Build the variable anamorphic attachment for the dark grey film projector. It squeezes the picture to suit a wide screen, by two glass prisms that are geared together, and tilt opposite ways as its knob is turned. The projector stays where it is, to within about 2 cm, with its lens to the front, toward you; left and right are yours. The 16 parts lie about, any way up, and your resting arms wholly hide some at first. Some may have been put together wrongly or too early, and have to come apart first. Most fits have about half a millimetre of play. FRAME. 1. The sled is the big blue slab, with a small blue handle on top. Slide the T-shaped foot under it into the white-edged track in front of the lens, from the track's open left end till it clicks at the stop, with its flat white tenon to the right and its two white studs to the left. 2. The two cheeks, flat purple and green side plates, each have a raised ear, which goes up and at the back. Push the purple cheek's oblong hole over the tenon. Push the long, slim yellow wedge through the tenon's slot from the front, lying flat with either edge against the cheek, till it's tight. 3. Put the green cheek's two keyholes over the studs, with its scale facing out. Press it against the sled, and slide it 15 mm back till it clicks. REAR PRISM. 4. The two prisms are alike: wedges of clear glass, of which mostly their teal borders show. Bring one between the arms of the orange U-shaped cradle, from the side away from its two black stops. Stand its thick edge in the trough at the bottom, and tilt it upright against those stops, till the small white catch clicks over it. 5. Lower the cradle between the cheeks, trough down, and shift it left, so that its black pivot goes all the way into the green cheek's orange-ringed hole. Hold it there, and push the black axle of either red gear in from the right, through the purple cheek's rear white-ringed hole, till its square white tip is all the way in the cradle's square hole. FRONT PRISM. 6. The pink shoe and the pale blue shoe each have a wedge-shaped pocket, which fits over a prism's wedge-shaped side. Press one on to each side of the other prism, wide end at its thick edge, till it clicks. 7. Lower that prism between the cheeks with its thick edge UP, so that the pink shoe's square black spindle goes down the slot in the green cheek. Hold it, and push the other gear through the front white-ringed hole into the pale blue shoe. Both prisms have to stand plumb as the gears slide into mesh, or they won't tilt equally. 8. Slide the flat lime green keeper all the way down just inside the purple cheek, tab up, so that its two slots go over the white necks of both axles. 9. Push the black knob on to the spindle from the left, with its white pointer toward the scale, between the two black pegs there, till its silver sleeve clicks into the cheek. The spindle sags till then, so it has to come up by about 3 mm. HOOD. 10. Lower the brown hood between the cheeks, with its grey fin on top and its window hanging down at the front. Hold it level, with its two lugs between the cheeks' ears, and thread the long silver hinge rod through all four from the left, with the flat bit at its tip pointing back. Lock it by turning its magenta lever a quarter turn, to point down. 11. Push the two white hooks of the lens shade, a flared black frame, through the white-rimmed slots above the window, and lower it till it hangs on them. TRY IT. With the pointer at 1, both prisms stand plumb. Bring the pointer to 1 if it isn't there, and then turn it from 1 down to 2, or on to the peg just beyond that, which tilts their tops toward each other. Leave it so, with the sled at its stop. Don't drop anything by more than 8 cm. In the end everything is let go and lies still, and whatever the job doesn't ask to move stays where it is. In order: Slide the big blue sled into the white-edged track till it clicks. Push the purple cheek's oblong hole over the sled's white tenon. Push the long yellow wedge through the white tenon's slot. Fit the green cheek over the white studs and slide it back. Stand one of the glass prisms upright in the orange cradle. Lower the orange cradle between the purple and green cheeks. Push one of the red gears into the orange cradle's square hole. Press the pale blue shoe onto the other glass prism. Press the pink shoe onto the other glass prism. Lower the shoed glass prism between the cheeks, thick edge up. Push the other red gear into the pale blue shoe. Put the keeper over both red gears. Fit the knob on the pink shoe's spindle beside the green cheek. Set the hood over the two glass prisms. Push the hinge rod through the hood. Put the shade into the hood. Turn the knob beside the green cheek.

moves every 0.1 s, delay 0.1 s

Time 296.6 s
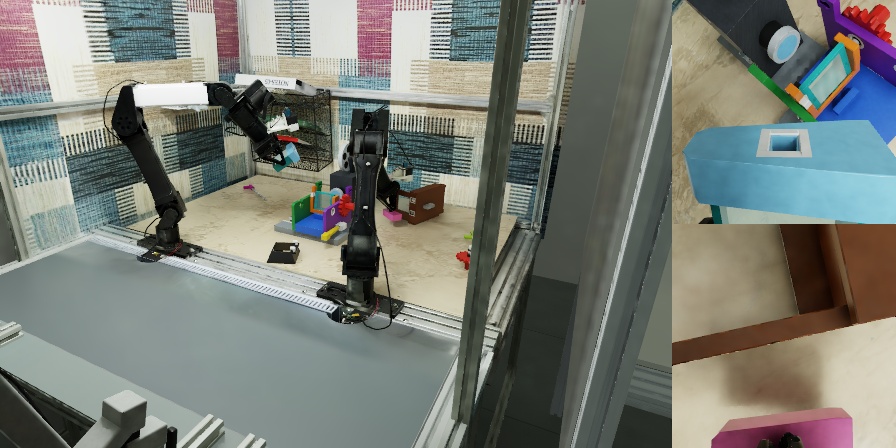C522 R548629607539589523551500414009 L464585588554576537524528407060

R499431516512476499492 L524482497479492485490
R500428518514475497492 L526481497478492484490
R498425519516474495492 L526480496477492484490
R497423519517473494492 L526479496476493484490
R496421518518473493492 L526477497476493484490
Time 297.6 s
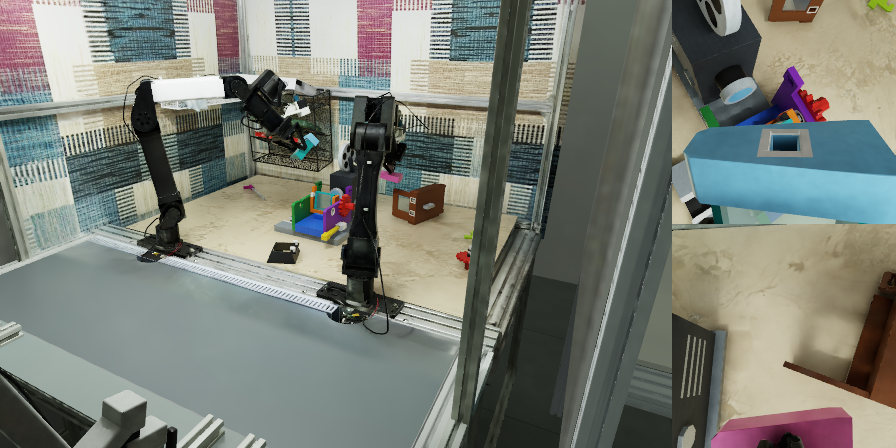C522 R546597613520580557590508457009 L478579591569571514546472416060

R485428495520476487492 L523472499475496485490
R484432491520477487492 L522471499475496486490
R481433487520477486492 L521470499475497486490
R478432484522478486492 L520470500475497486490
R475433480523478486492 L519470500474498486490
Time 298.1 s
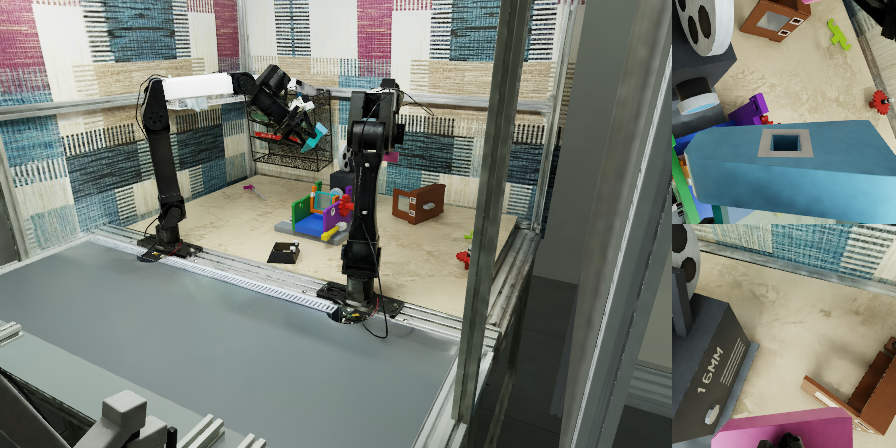C522 R541582609511569572599501484009 L485573594576565502549444433060

R473435477523478485492 L518469501474499487490
R480444485520483489492 L514473498481501489490
R480446484520484488492 L513472498481501489490
R478448481521484487492 L512471498479501489490
R475450473522482486492 L513468502476501489490
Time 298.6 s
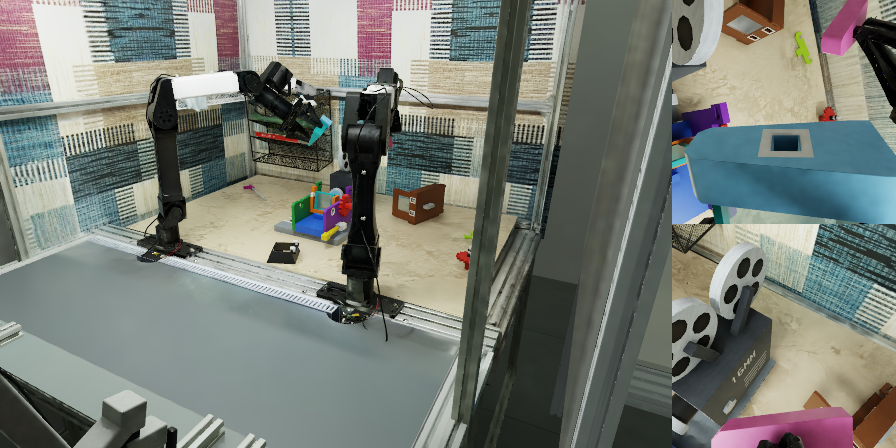C522 R534570601502556583599490505009 L489568597582556492547425453060

R473444469524481485492 L513467505475501489490
R472441469526481483492 L510467504474503489490
R472444469526482483492 L508467503474504489490
R472450468526482482492 L506469502475505490490
R471454467525482482492 L505470501477505490490
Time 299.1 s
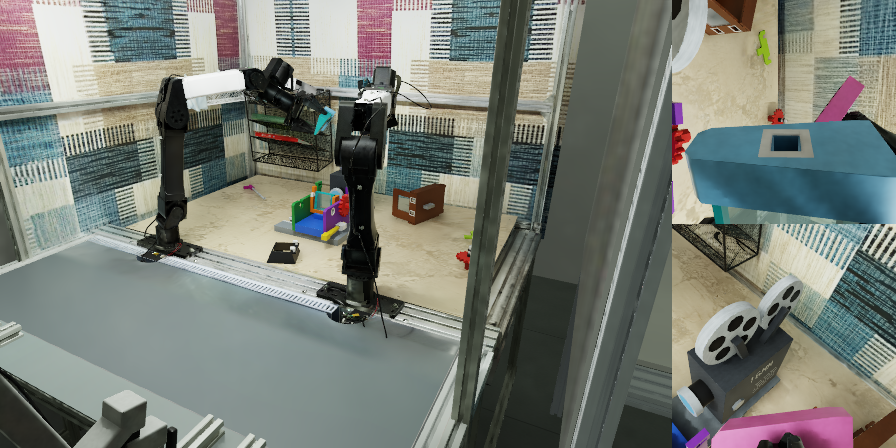C522 R526562589492541591594472521009 L493562603587545482541411480060

R471456466525482482492 L503475496484506492490
R471456465526483482492 L502479491490506493490
R471459467526484481492 L502482489495506494490
R471462468526484481492 L502483490497505495490
R471465474526485480492 L501485491498505495490
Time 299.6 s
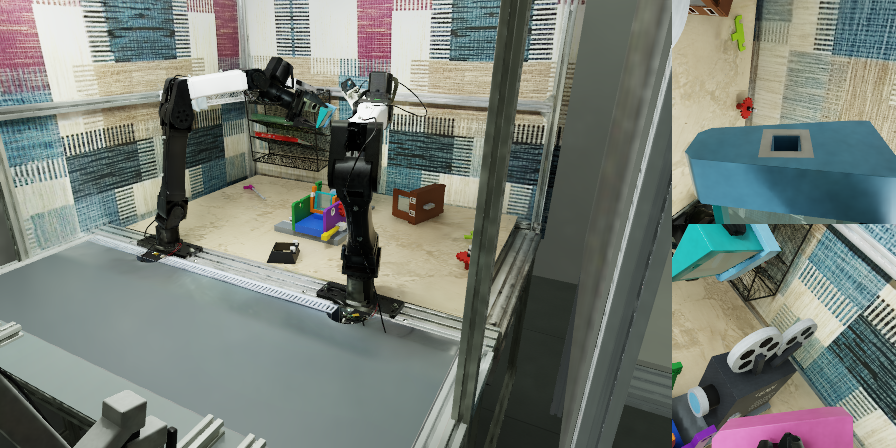C522 R518556577481525595582450530009 L493558605589538476538407494060

R472468478526486480492 L501486492499505495490
R472469485527486480492 L501488493499504496490
R474470491527487481492 L501492495500503498490
R473469500529489481492 L501496497
R471469507530490481492
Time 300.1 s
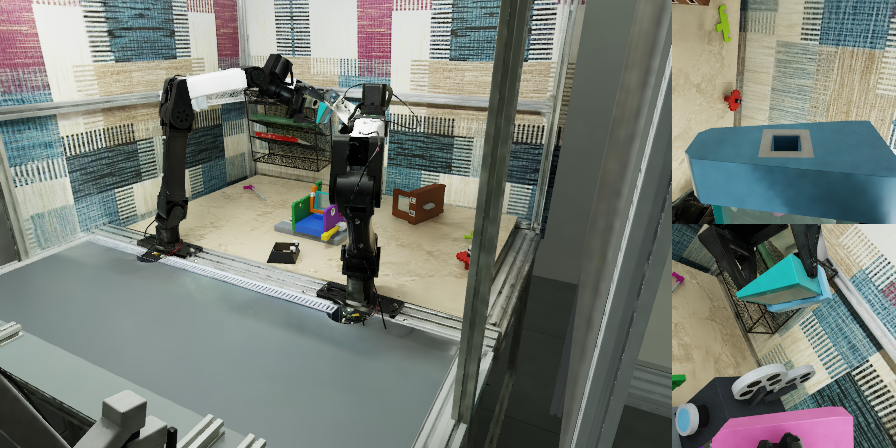C522 R509556572469511594564429530009 L494554603590533472533406494060

R468470515531491482492 L500505500
R470472519530494484492 L500505500
R478471513526496488492 L500505500
R482468508526499490492 L499504500
R485466504525500492492 L499504501
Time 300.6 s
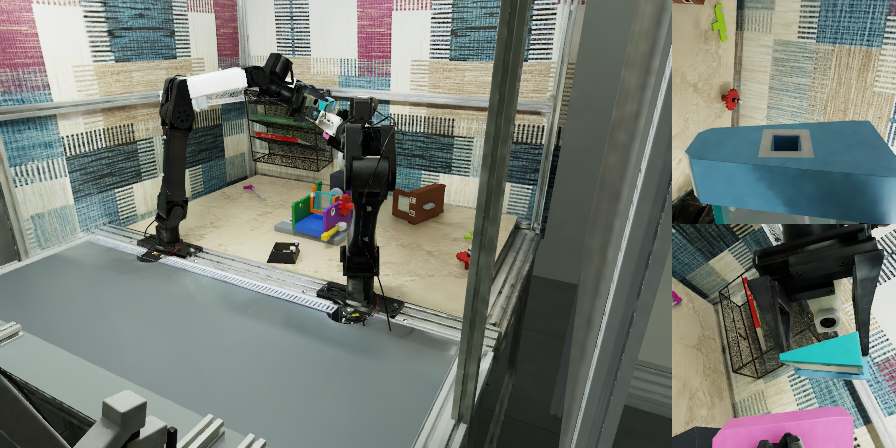C522 R496559580456500590545413522009 L494554603590533472533406494060

R483470503523499493492 L499504500
R486474503520500495492 L499503500
R490474501518501496492 L500503500
R494472498515501498492 L500502501
R496473497514501499492
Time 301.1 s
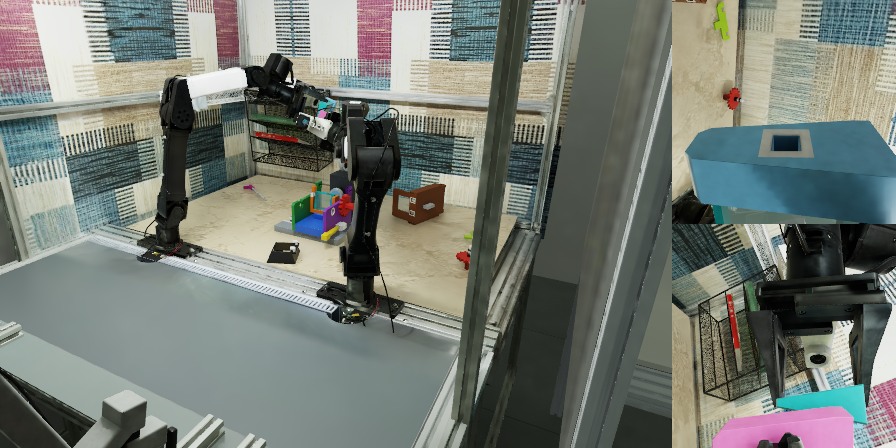C522 R489558583452490587537408510009 L494554603590534471533406494060

R496475497513501499492
R493478497513501499492
R492480497512500499492
R493480497512500499492
R496478497511501500492
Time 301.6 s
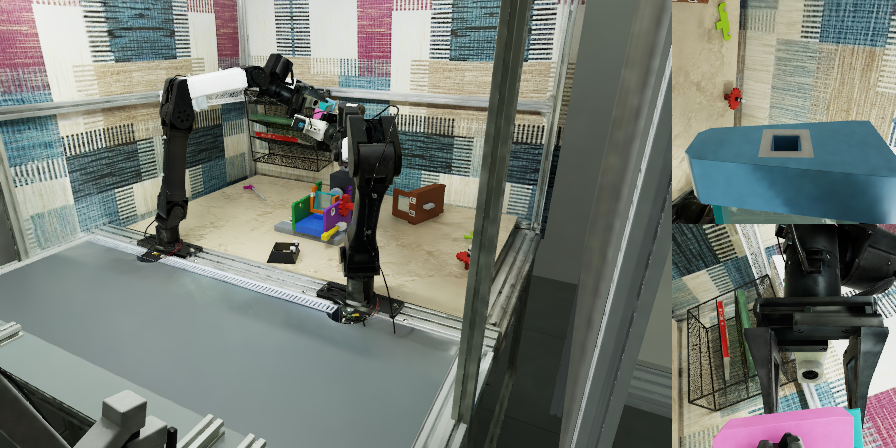C522 R486558584451486586534406504009 L494554603590534471534406494060

R499478496510501501492
R500478495509502502492
R501478495508502502492
R501479495507501502492
R501479495507501502492
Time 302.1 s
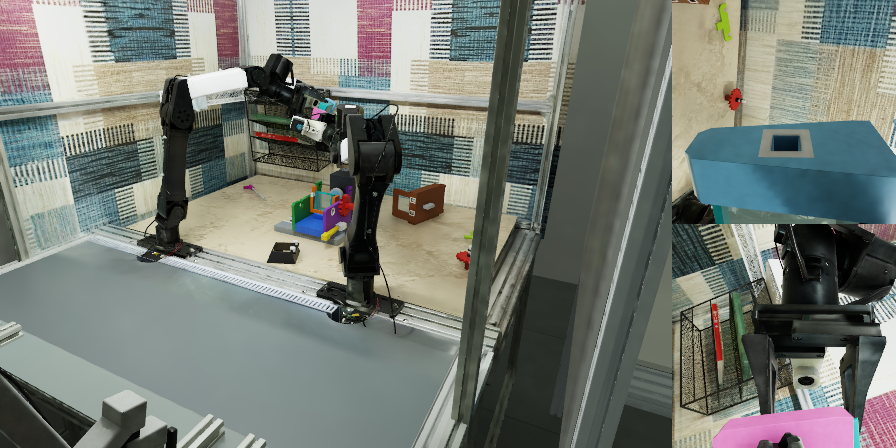C522 R485557584451484585533406501009 L494555603590534472534406494060

R501480495506501501492
R501483496505501501492
R501486496504500501492
R501486496504500501492
R501488497503500501492
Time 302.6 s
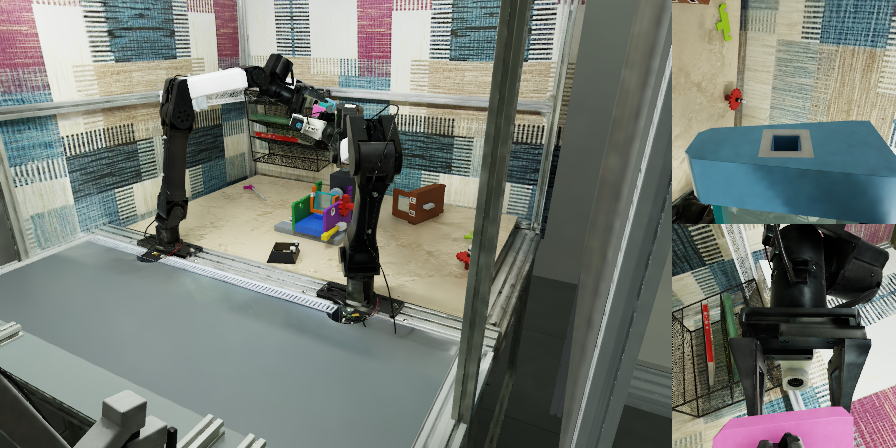C522 R486555584452480585534406497009 L494555603590534472534406494060

R500492498
R500496500
hold
R500502501
R500503501
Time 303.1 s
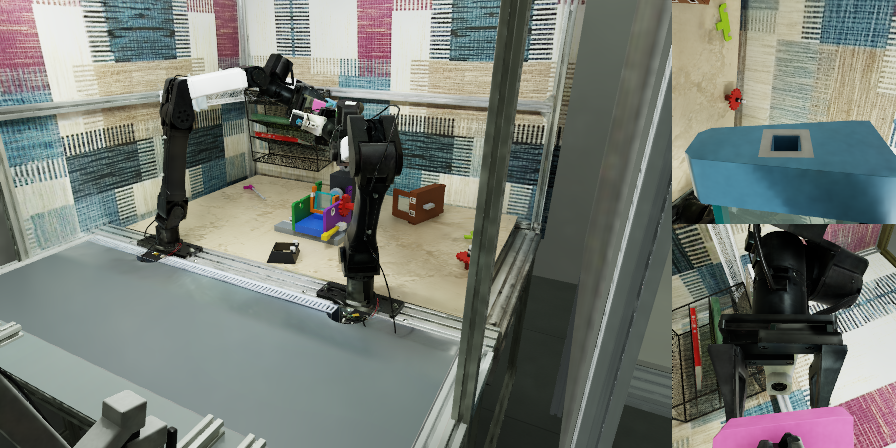C522 R486552583452477585534406494009 L494555603590534472534406494060

R500503501
R500503501
R500503501
R500503501
R500503501
R500503501
R500502501
R500502501499503500492
R500501502498505500492
R501501502497507501492
R502501503497509500492
R503499502497510500492
R504497502498511500492
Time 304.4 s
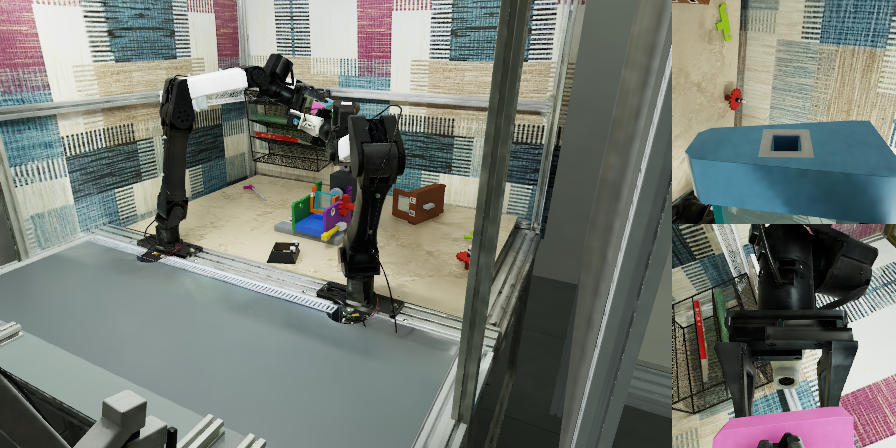C522 R485553584456480588536407496009 L494555603590534472534406494060

R505497502498511500492
R506497502498511499492
R506498502497511499492
R505497502498511499492
R505497501498511499492
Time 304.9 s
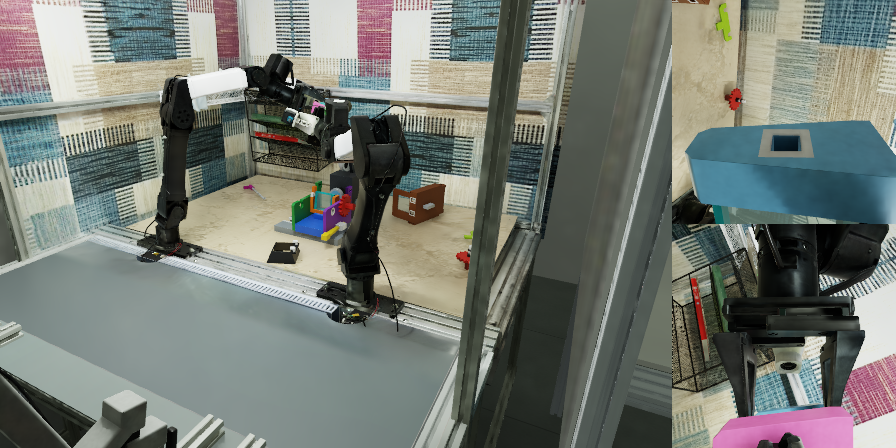C522 R485553585466483593536407496009 L494555603590534472534406494060

R505498501498511499492
R506498502498511499492
R506498503498510499492
R507498506498508499492
R507499508499505498492
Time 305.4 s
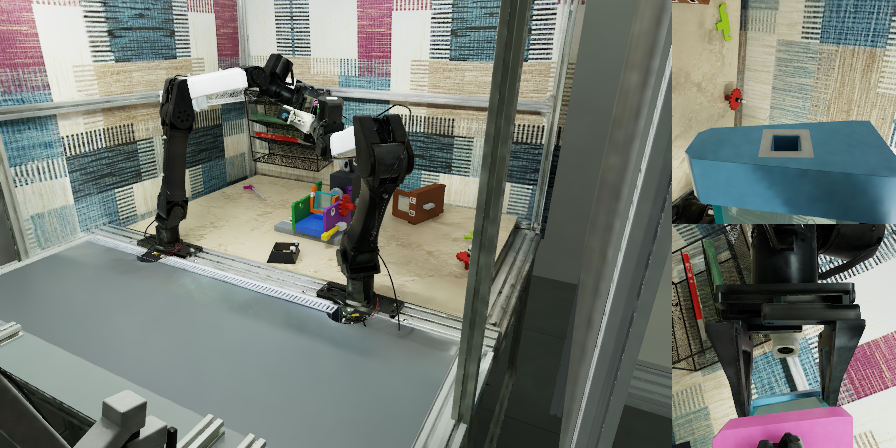C522 R485553586477486596537407495009 L494555603590534472534406494060

R505502509499503498492
R503504507499502498492
R502504505
R502501503
R502501503
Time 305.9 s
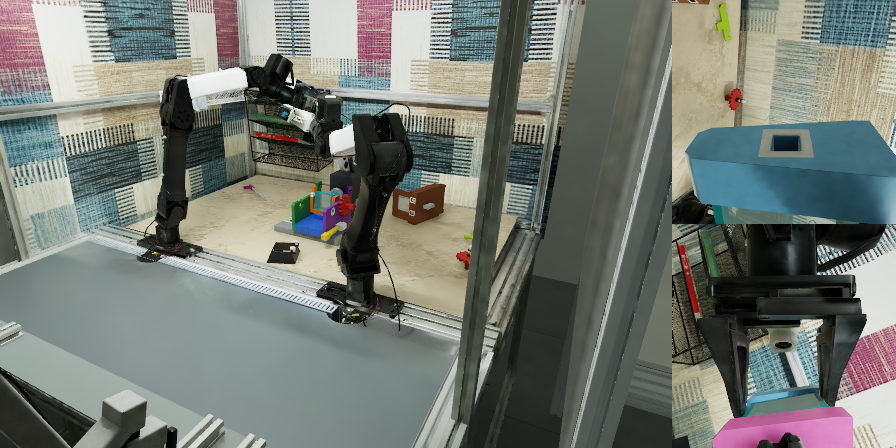C522 R486553587479486597537407495009 L494555603590534472534406494060

R502501503
R502501503
R501500502
hold
hold
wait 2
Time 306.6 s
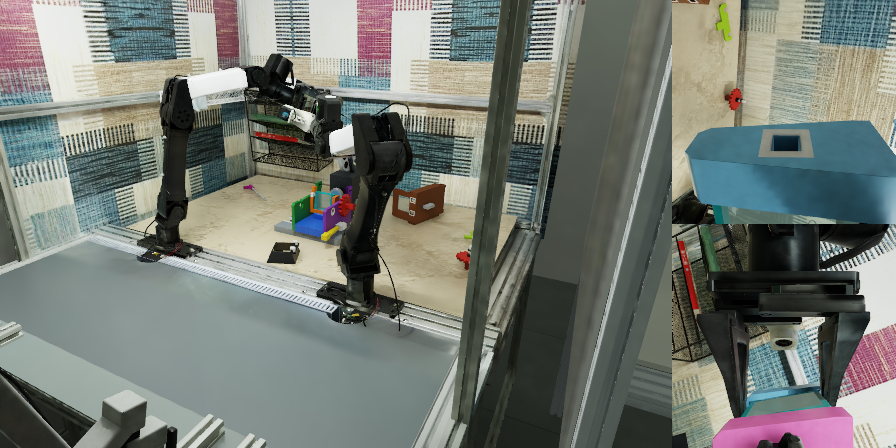C522 R486553588480487597535407495009 L494555603590534472534406494060

hold
hold
R499500500
R498499500500500499492
R498499500
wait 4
R499501501
R499502502
R499502502
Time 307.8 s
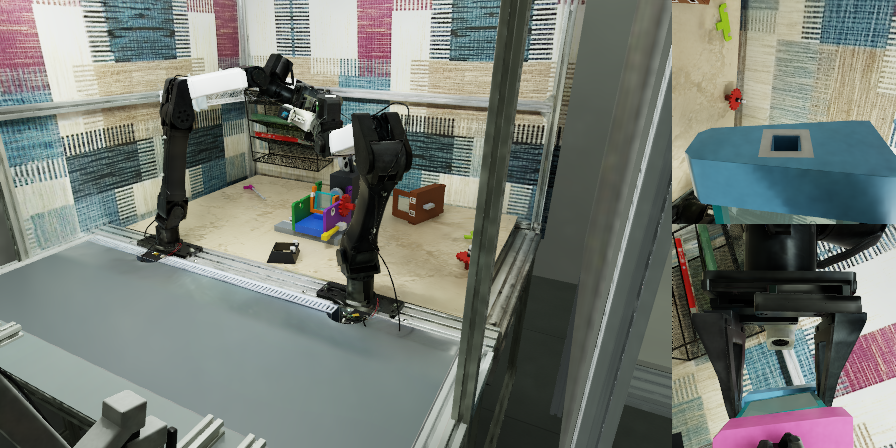C522 R486552588481486597535406494009 L494555603590534472534406494060

hold
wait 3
R501498501
R501498502
R501498503
R500500504
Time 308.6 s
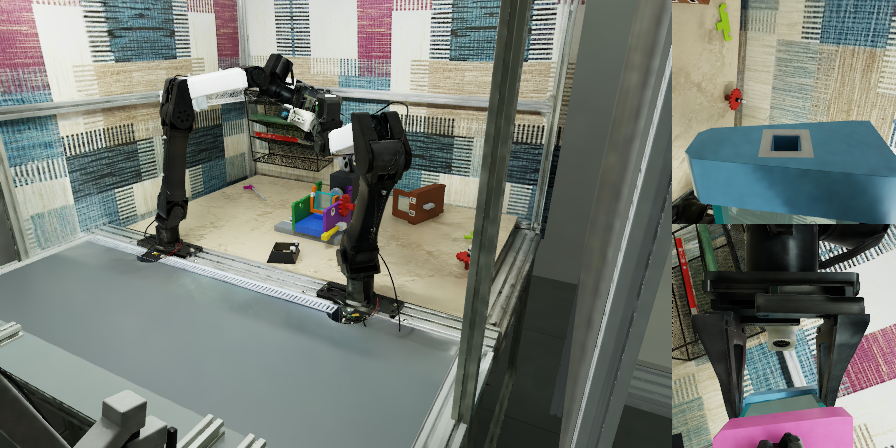C522 R486552588481487597534406494009 L494555603590534472534406494060

R501502504500500499492
R501502504
R500501504
R501499504
R501499504
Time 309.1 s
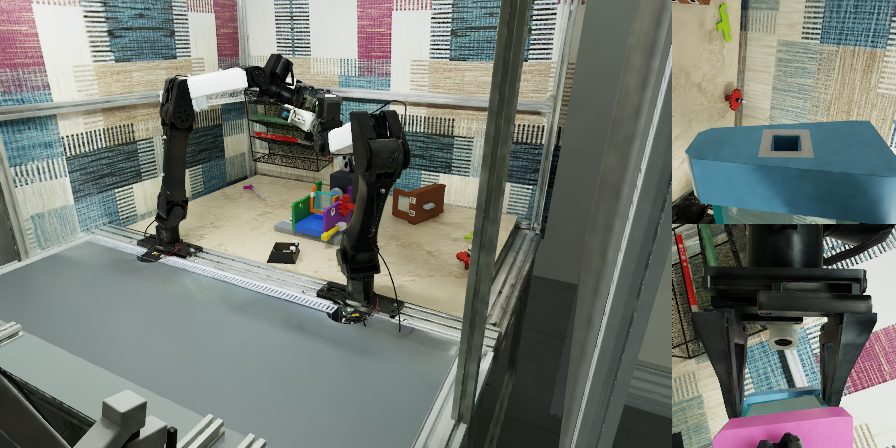C522 R486553590481487597534406494009 L494555604590534472534406494060

R501500504
R501500503
R501500503
R501500502 L499499498
R501500502
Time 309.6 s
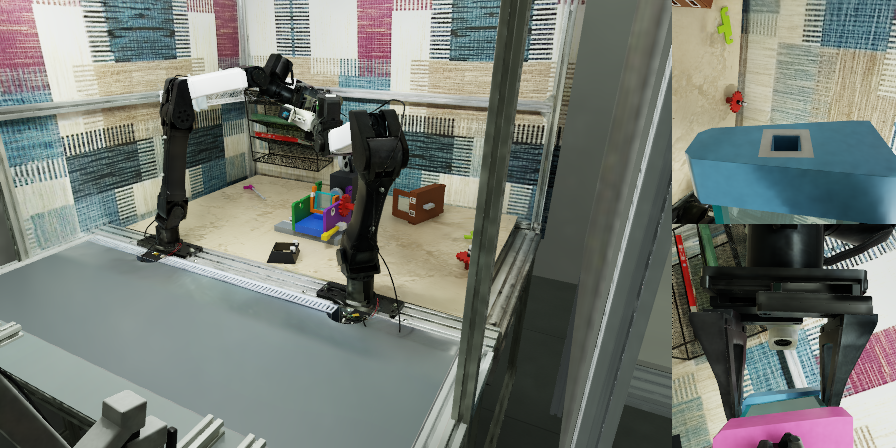C522 R486553591481487597534406494009 L494555604590535473534406494060

R501500501
R501500501 L499499498
L499500498
L500500498
L500500498
L499500498
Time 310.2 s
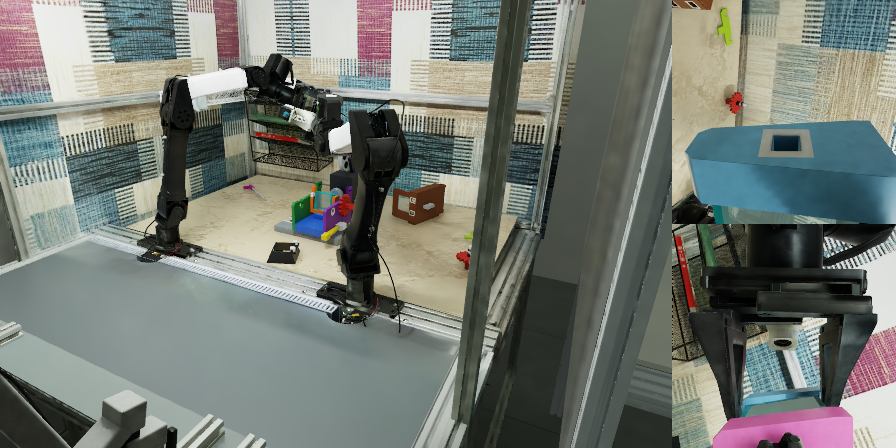C522 R486553591480487597534406494009 L494555604590534473534406494060

L499500497
L499500497
L499500498
R502501502 L499500498
R504502504499501500492 L499500498
R505504505 L499500498
R506505506498503500492 L499500498
R506504505498503500492 L499501498
R506505504498503500492
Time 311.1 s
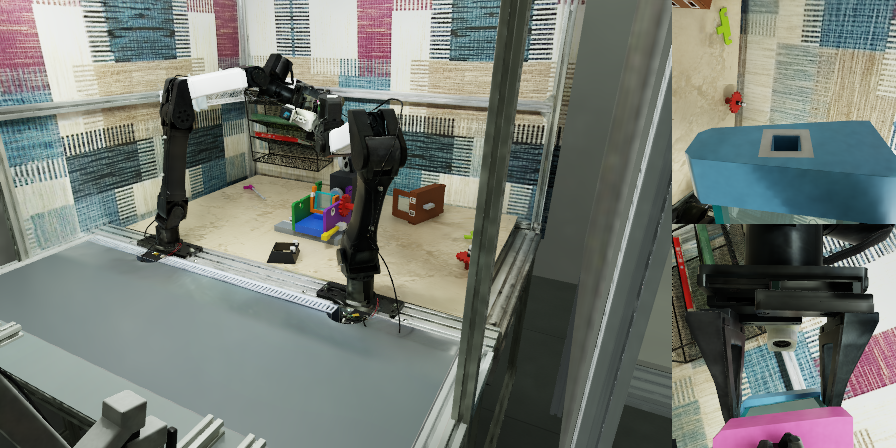C522 R487553592480486597534406493009 L494555604590534473534406494060

R505505502498503500492
R505505502498503500492
R505505502498503500492
R505505502498503500492
R505504502498503500492
R505504502498503500492
R505504502498503500492
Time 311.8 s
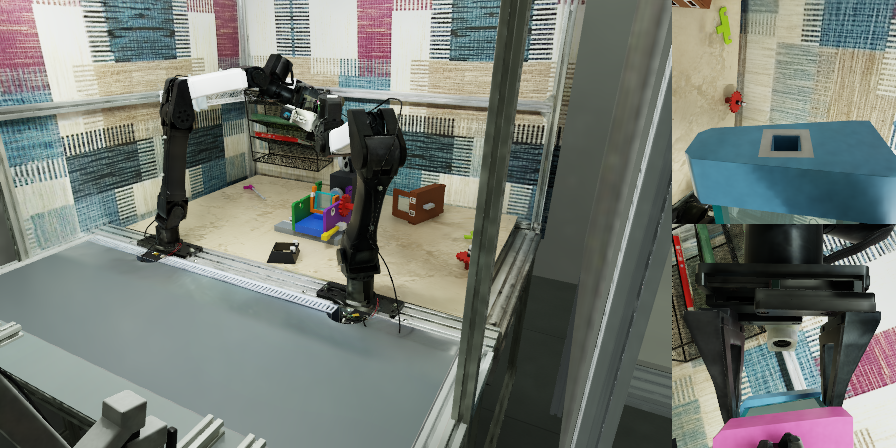C522 R487553592480486597534406494009 L494555604590534472534406494060

R504503501
R504503501
R504503501
R504502501
R504502501
R504502501 L499499499
R504502501
R504502501
R503502501
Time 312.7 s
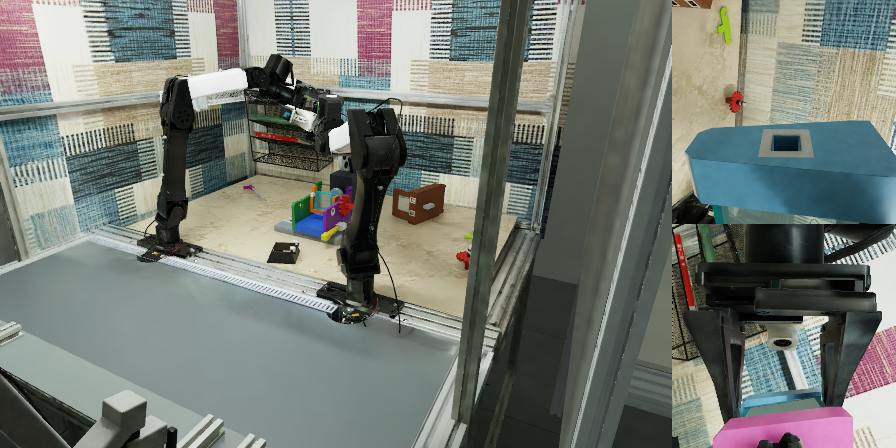C522 R487553593480487597534406494009 L494555604590534472534406494060

R503502501
R503502501
R503502501
R503502501
R501501499500500500492
R499499497
R496498496501498500492
R495497495
R495497495501498500524
R495497495501497500524
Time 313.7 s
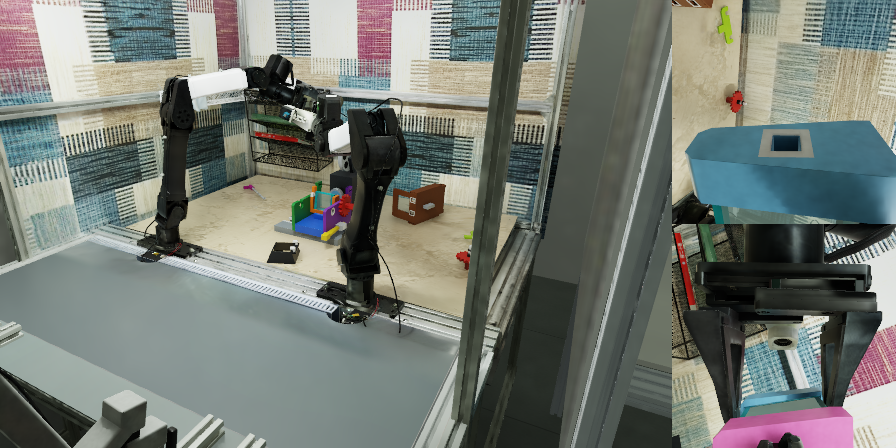C522 R487554593482488598534406494011 L494555604590534472534406494060

R494496495502496500518 L500497500
R486495494502492500500 L502495500
R485494493503491500500 L502495500
R485494493503491500500 L502495500
R485494494503491500500 L502495500
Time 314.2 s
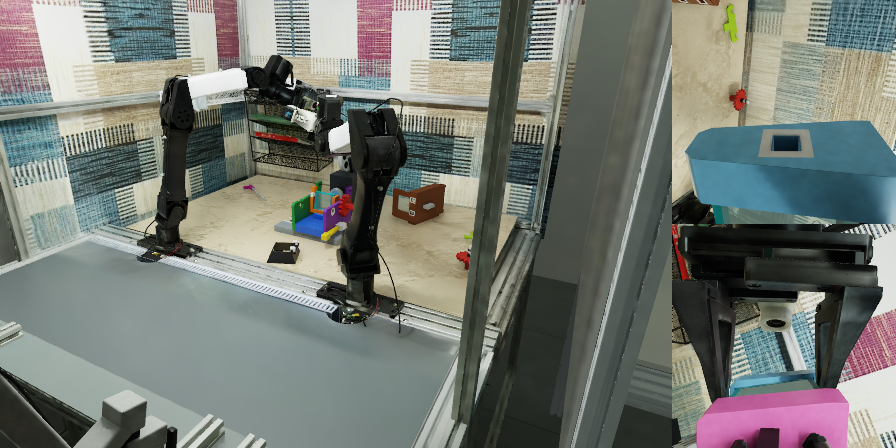C522 R490554593487489599534406494031 L493556604589536472536407495060

R485494494503491500500 L502495500
R486495494503491500500 L502495500
R486495494502492500500 L502496500
R487496495502493500500 L502496501
R490498497502494500500 L502498503
R493499499501496500500 L502499504
R496499499 L502500505
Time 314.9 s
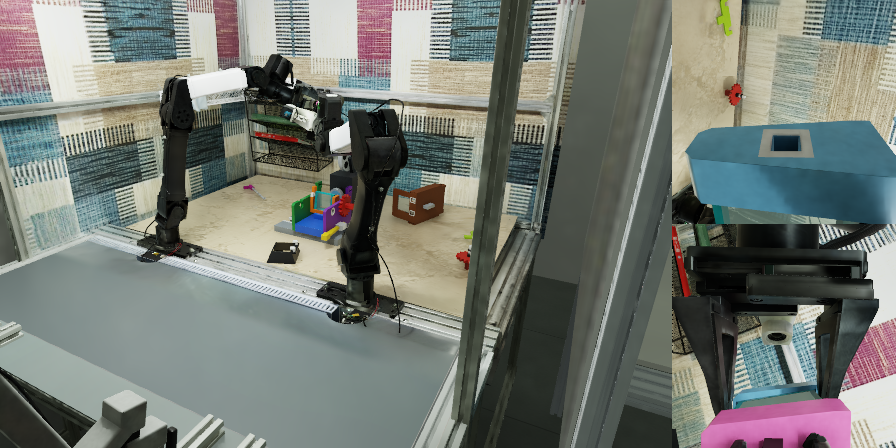C522 R488553592482487598534406494031 L493555602589534470534406495060

L501500506
L501500507501497500490
L501501507
L500502506
L500502506
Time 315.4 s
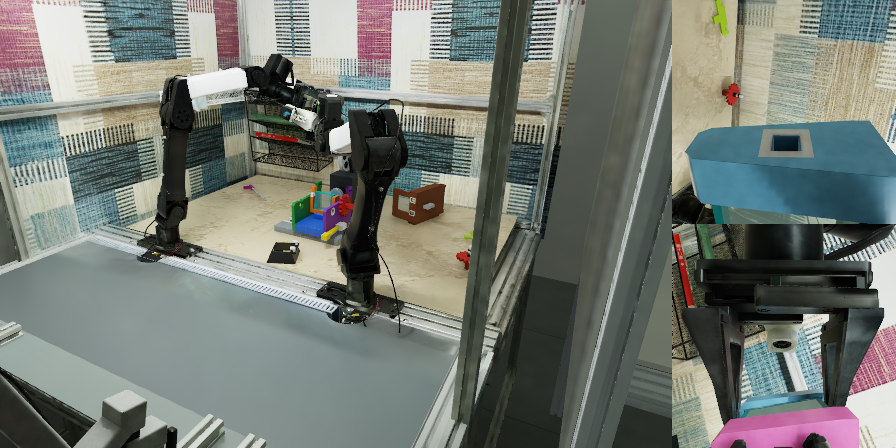C522 R487553592481487597534406494031 L494554602589533470533406495060

L500503505
L500503503
L500502502
L500502501
hold
